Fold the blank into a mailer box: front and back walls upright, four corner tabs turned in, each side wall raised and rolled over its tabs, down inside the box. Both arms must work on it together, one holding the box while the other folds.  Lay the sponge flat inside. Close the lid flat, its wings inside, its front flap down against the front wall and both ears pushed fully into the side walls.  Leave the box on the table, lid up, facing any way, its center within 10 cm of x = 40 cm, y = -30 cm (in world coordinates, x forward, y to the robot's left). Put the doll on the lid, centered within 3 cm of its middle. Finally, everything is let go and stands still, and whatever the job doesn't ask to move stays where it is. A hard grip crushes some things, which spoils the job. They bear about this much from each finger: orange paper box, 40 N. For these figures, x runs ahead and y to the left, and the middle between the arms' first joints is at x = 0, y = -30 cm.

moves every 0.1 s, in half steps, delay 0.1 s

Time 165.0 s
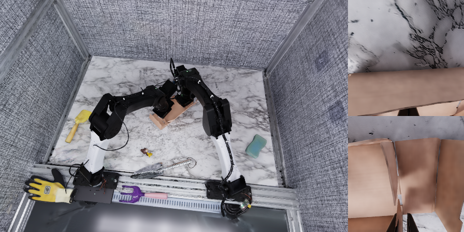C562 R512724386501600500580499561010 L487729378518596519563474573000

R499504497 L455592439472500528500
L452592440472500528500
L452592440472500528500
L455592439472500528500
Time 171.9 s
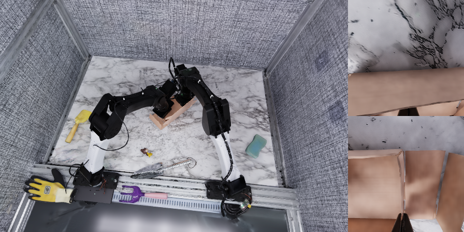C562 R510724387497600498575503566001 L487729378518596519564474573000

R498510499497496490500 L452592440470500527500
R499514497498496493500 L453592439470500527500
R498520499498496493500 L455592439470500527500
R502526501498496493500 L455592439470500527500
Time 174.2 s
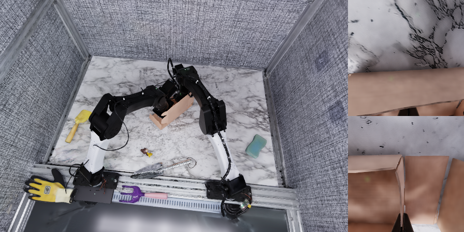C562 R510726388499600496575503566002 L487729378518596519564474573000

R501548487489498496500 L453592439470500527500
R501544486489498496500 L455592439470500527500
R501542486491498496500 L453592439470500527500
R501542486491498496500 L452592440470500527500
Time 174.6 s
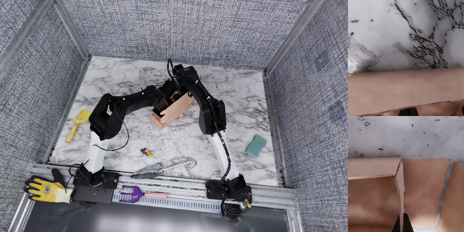C562 R509727388499600495575504566002 L487729378518596519564474573000

R501542486491498496500 L452592440470500527500
R504540484489498496500 L455592439470500527500
R504540484489498496500 L455592439470500527500
R502538484489498496500 L452592440470500527500
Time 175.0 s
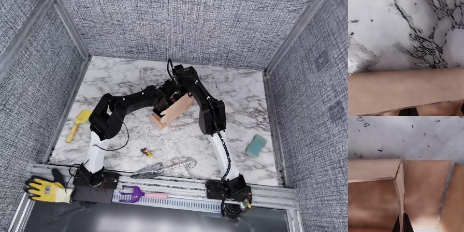C562 R509727388499600496575504566002 L487729378518596519564474573000

R501538486491498496500 L455592439470500527500
R502528490493498497500 L455592439470500527500
R501520492494500498500 L452592440470500527500
R500510496496500499500 L453592439470500527500
R501500498500500500500 L455592439470500527500
R501500498503500503500 L455592439470500527500
R501498498506500507500 L455592439470500527500
R501498496508500507500 L455592439470500527500
R501496498509500510500 L453592439470500527500
R501496498508500512500 L453592439470500527500
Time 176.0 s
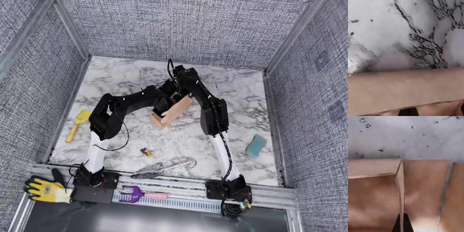C562 R509727388497600499575503566002 L487729378518596519564474573000

R501494498508498512500 L453592439470500527500
R501494496510498513500 L453592439470500527500
R501492496510498513500 L455592439470500527500
R501494496507498509500 L454592441470500527500
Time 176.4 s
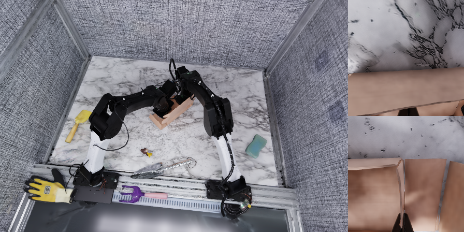C562 R509727388492600505575503566002 L487729378518596519564474573000

R501494496 L455592439470500527500
R501496496 L455592439470500527500
R502496494 L454592441470500527500
R502496494 L452592440470500527500
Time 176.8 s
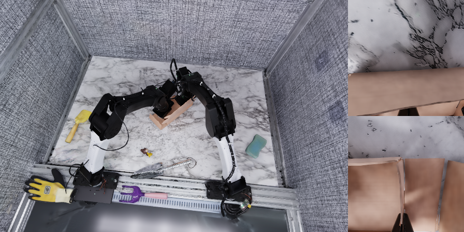C562 R509727388489599507575503566002 L487729378518596519564474573000

R502496494 L453592439470500527500
R502496494 L455592439470500527500
R502496494 L455592439470500527500
R502488494 L452592440470500527500
R501480496 L452592440470500527500
R501480496497498501514 L455592439470500527500
R501480498499498502513 L455592439470500527500
R501480498500498500508 L455592439470500527500
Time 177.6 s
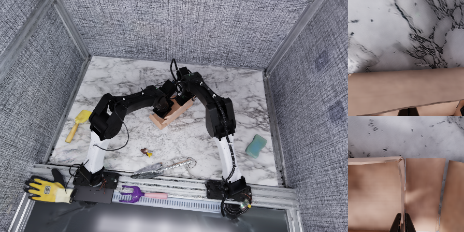C562 R509727388489599506575504567009 L487729378518596519564474573000

R499480502 L453592439470500527500
R499482502 L452592440470500527500
R499482502 L452592440470500527500
R499464504 L455592439470500527500
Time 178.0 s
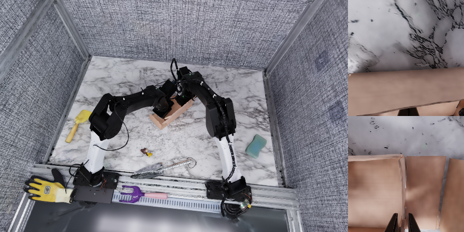C562 R510726388488599506574505567013 L487729378518596519564474573000

R499448504505498498500 L455592439470500527500
R500436504505498498500 L453592439470500527500
R502434501504496495500 L452592440470500527500
R511444511505498498508 L455592439470500527500
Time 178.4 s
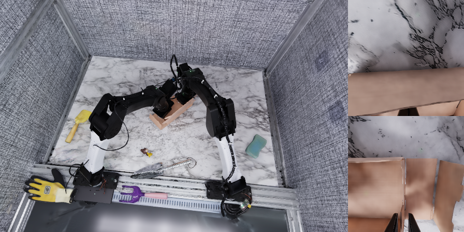C562 R509721389488599507574504567013 L487729378518596519564474573000

R516460524507498498508 L455592439470500527500
R524486531505500498510 L455592439470500527500
R527502536503500497506 L453592439470500527500
R525518534 L452592440470500527500
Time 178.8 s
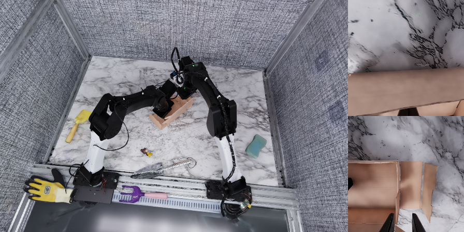C562 R510712393487598511573502568023 L487729378518596519564474573000

R520524525497500497506 L453592439470500527500
R517520517499498497506 L455592439470500527500
R514516514 L453592439470500527500
R511512515 L453592439470500527500
